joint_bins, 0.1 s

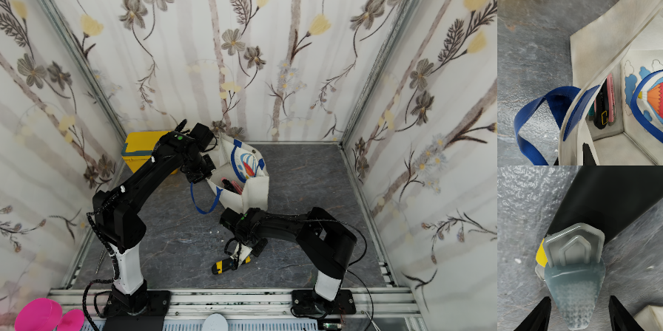R joints 55 101 59 -47 10 -87, 190 -73 27, 14 -8 -99, 62 79 2, 55. L joints -28 113 113 -75 3 -57, 378 98 202, 22 -14 -97, 44 -87 23, 12. Camera -126 -51 892, 63 -1 -78, -1 -100 1

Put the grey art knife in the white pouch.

128 129 128 128 128 128 37 128 128 128 128 128 128 0
